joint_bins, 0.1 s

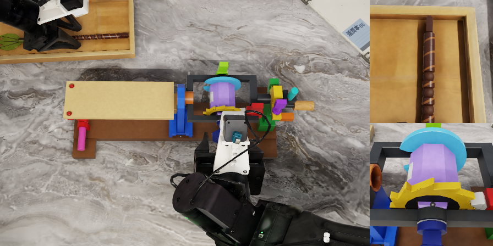R joints 65 82 32 4 53 41, 253 -86 101, 90 2 -44, 1 -100 -2, 55. L joints 1 143 117 -60 44 85, 490 191 26, 5 -70 -72, -100 -7 0, 32. Camera -4 -6 834, 36 -2 -93, 1 -100 3

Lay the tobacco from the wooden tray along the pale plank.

128 128 128 128 128 128 147 128 128 127 128 128 128 91
